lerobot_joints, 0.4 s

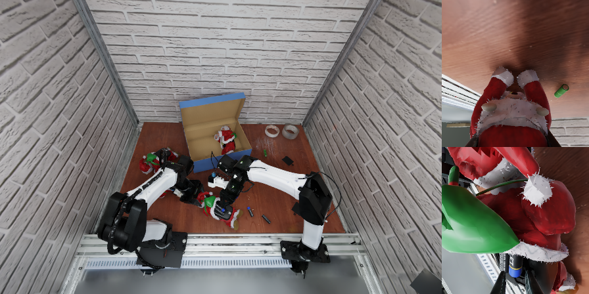R joints 56 111 89 -64 -30 -2, 145 56 112, -39 33 -86, 75 -43 -50, 20. L joints -15 74 43 -58 35 -91, 163 161 91, -13 -56 -82, 97 -24 1, 47. Camera -135 83 886, 61 1 -79, 7 -100 4
{"right_j1.pos": 55.7, "right_j2.pos": 111.2, "right_j3.pos": 88.7, "right_j4.pos": -63.8, "right_j5.pos": -30.4, "right_j6.pos": -2.4, "right_grip.pos": 21, "left_j1.pos": -14.7, "left_j2.pos": 74.4, "left_j3.pos": 43.4, "left_j4.pos": -57.7, "left_j5.pos": 34.6, "left_j6.pos": -91.3, "left_grip.pos": 50}

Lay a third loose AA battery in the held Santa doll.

{"right_j1.pos": 56.1, "right_j2.pos": 111.3, "right_j3.pos": 88.3, "right_j4.pos": -63.2, "right_j5.pos": -30.2, "right_j6.pos": -1.9, "right_grip.pos": 22, "left_j1.pos": -14.7, "left_j2.pos": 74.4, "left_j3.pos": 43.4, "left_j4.pos": -57.7, "left_j5.pos": 34.5, "left_j6.pos": -91.3, "left_grip.pos": 46}
